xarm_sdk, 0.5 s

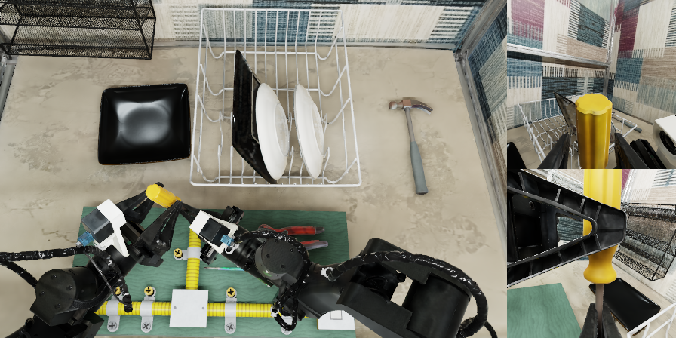R 260 87 183, 55 83 12, 79 -56 24, 6. L 251 108 252, 71 -65 27, -69 -71 12, 41. Camera 14 -6 881, 42 -3 -91, -3 -100 2
right.set_servo_cartesian([259.7, 87.1, 183.3, 63.0, -74.6, 172.4])
right.set_gripper_position(53)
left.set_servo_cartesian([251.3, 108.0, 252.2, 23.4, -72.9, 113.5])
left.set_gripper_position(373)

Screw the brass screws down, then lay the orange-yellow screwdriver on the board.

right.set_servo_cartesian([260.8, 85.2, 185.4, 59.5, -75.7, 175.4])
right.set_gripper_position(0)
left.set_servo_cartesian([252.2, 107.0, 253.1, 61.0, -82.6, 75.5])
left.set_gripper_position(383)
